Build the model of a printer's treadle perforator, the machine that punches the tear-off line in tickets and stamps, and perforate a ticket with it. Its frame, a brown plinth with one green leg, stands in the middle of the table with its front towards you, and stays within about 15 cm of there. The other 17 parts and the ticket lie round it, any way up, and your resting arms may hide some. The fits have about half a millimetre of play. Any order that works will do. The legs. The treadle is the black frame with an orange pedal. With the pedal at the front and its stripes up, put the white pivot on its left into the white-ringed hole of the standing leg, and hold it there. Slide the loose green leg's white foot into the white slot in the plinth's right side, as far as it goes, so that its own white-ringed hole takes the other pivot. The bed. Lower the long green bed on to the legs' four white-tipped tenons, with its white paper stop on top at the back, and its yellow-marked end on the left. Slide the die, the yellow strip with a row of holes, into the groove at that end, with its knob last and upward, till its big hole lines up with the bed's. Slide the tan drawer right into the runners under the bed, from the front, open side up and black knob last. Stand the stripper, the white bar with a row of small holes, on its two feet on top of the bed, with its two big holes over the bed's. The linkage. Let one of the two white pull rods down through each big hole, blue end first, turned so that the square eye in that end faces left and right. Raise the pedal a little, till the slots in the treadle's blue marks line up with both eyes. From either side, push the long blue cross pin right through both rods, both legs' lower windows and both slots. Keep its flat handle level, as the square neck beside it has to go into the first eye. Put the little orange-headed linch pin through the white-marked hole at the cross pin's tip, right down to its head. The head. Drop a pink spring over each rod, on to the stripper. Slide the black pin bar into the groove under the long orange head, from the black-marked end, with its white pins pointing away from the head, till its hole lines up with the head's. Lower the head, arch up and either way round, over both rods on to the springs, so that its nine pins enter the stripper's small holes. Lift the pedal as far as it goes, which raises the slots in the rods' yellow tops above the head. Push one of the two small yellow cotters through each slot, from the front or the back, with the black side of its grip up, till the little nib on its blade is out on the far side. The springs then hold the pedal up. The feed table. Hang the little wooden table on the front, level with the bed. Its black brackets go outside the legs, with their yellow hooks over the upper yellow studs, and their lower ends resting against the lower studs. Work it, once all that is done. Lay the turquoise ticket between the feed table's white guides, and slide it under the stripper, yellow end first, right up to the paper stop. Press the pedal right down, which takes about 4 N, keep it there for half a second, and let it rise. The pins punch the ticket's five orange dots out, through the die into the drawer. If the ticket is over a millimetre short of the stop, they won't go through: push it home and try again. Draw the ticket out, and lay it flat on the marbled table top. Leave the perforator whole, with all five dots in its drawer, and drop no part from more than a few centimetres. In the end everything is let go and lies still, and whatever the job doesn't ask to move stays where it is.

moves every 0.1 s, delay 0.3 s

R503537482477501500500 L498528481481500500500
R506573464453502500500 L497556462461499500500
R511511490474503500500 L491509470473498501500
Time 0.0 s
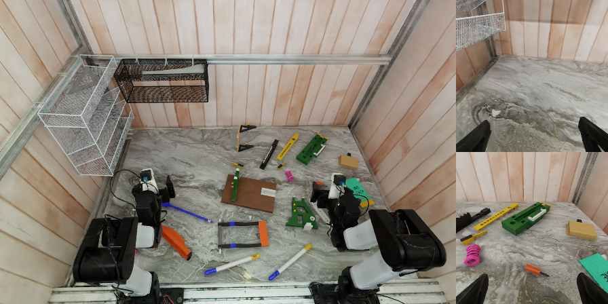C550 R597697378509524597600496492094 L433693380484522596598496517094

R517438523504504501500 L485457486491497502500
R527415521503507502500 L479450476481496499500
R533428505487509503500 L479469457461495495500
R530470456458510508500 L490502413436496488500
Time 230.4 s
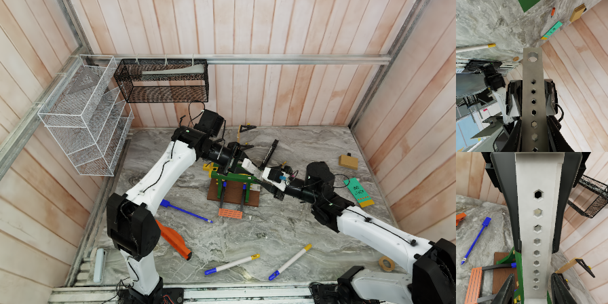C550 R525659361416519550538454580038 L522651360586550487538455581025

R509499493
R510502493
R510500492
R509500492
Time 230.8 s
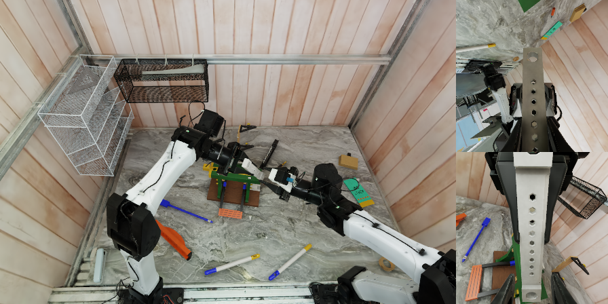C550 R528657360416517551539453579038 L522651360586550487538455581025

R509500492
R507501494
R505501496
R503502497
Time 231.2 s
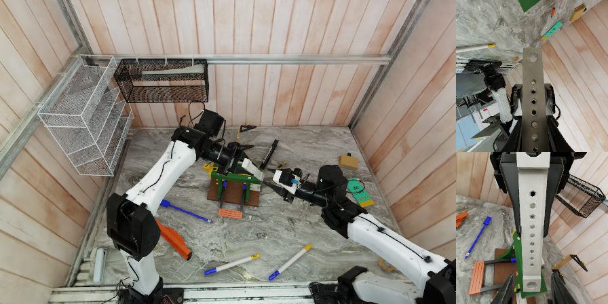C550 R531656358416517551539453579038 L522651360586550487538455581025

R502502498
R502501498
R502501498
R502500498
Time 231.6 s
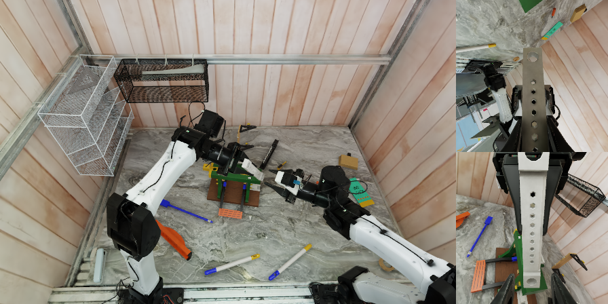C550 R532656357415517551538453580038 L522651360586550487538455581025

hold
hold
hold
hold
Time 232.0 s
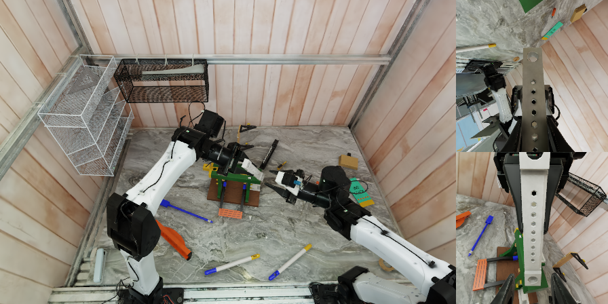C550 R532656357416518550538454580038 L522651360586550487538456581025

hold
hold
R510515497489503496500 L498503505517510498490
R519531493478506493500 L495506510535519497490
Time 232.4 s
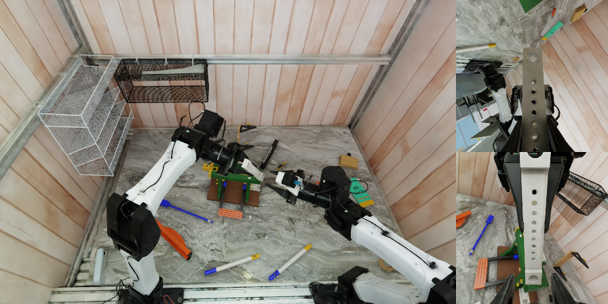C550 R533657357416518550538454580038 L522651360586550487538456581025

R532536489469512493500 L494508514550528496490
R540534486463516494500 L494510519559532496490
R552523489464524496500 L493509521559532497490
R560512492465530497500 L493508521556531499490
R566506493468536497500 L492507522553529500490
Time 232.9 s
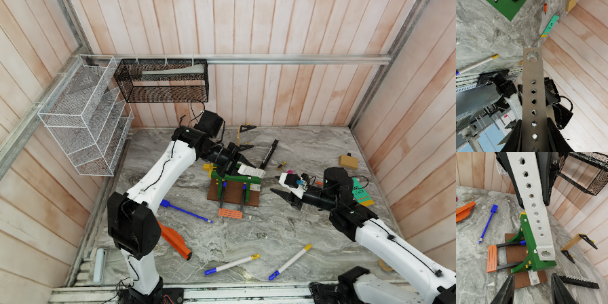C550 R539664355420532551541467585038 L521653360585551486549435558025

R568506491469538497500 L491509522551528501490
R568509488470540496500 L490511521549528502490
R568511485470541495500 L490511520549529502490
R566510481470541494500 L490511521549530502490
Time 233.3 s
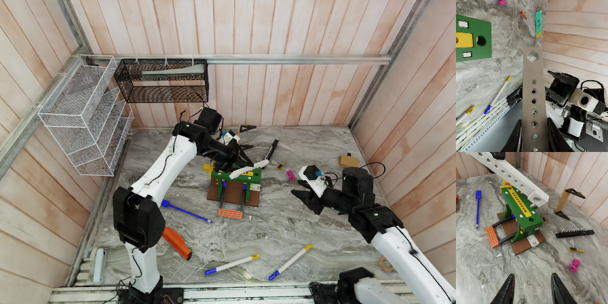C550 R558664353438549561566489575038 L520654365584553488554416504025

R566509478471541494500 L489511520548530502490
R563508474472540495500 L488512520547531503490
R560508471473540495500 L488513519547531503490
R555503475479537497500 L488515519546532503490
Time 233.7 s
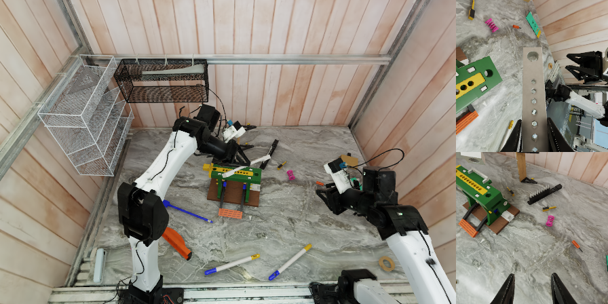C550 R578664351467567566590501544038 L518656369581557489547424455025

R551497481485535498500 L488517518546533503490
R546496482489532498500 L488519519545534503490
R540497481490529498500 L487521519543534504490
R531501478490525499500 L487525518536529504490
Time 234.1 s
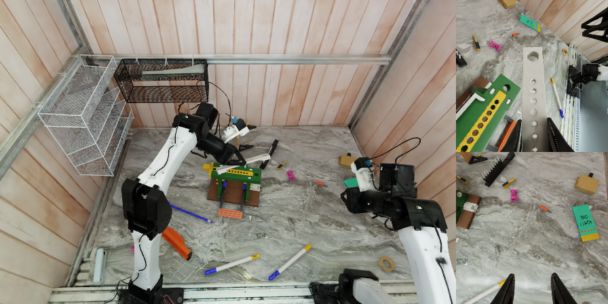C550 R596663345494581558600503506038 L515659373579561490528451417025

R525503476490521499500 L487529517530525505490
R516504482492514500500 L488531515520517505490
R509502489495509499500 L490533514511511505490
R505500495497505499500 L491532511508508505490
